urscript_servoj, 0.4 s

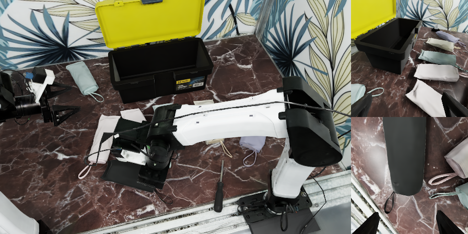R joints 66 99 72 -54 1 2, 143 12 94, 7 14 -99, 89 -45 0, 76. L joints 11 109 73 -36 71 68, 400 214 158, 25 -92 -31, -96 -28 6, 93. Camera -104 8 722, 54 -12 -83, -23 -97 0
servoj([1.1503, 1.7269, 1.2598, -0.9429, 0.0138, 0.0399]) # right
rq_move(49) # right
servoj([0.1849, 1.9041, 1.2784, -0.6341, 1.2357, 1.1939]) # left
rq_move(2) # left

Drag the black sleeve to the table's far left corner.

servoj([1.1486, 1.8216, 1.1746, -0.7732, 0.0148, 0.0303]) # right
rq_move(66) # right
rq_move(1) # left
